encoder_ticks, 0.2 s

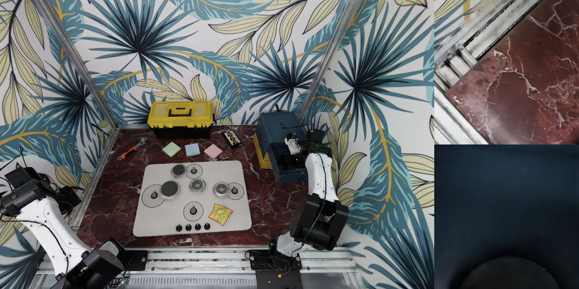R joints -20 87 76 -53 -14 -28, 354 -394 173, 46 8 -89, 18 -98 1, 74. L joints 49 57 70 -80 1 1, 135 447 228, 26 27 -93, 73 -69 0, 51. Camera -113 -64 888, 62 -1 -78, -1 -100 1
1817,3039,2913,1444,1888,1727,74,2603,2698,2842,1142,2064,2058,51

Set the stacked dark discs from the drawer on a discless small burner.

1817,3039,2913,1445,1888,1727,69,2603,2698,2842,1142,2064,2058,52
